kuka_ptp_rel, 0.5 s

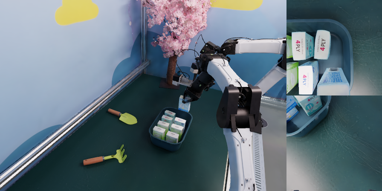R joints -6 69 58 -56 -27 -47, 269 -260 168, 40 41 -82, 71 -71 0, 68. L joints -61 133 137 -80 -23 -58, 293 -101 161, 45 -1 -89, -1 -100 1, 18. Camera 157 611 651, 38 -74 -56, -89 -46 0

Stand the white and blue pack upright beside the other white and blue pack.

R: PTP_REL {A1 0.21, A2 -0.09, A3 0.13, A4 -0.12, A5 0.09, A6 0.08}
R: GRIP(68.5)
L: PTP_REL {A1 -0.06, A2 0.00, A3 0.12, A4 -0.08, A5 -0.15, A6 -0.09}
L: GRIP(15.8)
